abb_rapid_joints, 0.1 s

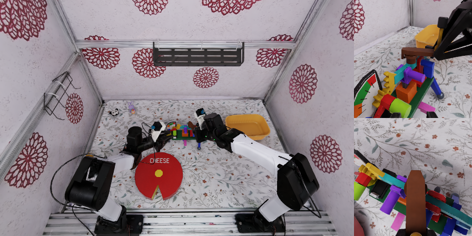R joints 33 93 67 -16 -1 12, 379 -43 166, 61 42 -67, 45 -88 -14, 17. L joints -14 90 35 41 44 10, 356 93 167, 50 -85 -17, -86 -51 -1, 22. Camera -129 61 885, 64 -1 -77, -1 -100 0
T_ROB_R: MoveAbsJ [33.5,93.3,67.2,-16.0,-0.9,11.8], vmax, fine, tool0;
T_ROB_R: g_MoveTo 17.2;
T_ROB_L: MoveAbsJ [-14.5,90.5,34.9,41.0,43.5,10.4], vmax, fine, tool0;
T_ROB_L: g_MoveTo 22.3;

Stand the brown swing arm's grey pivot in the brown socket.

T_ROB_R: MoveAbsJ [28.0,93.3,66.6,-16.0,-14.1,-0.7], vmax, fine, tool0;
T_ROB_R: g_MoveTo 1.9;
T_ROB_L: g_MoveTo 23.0;
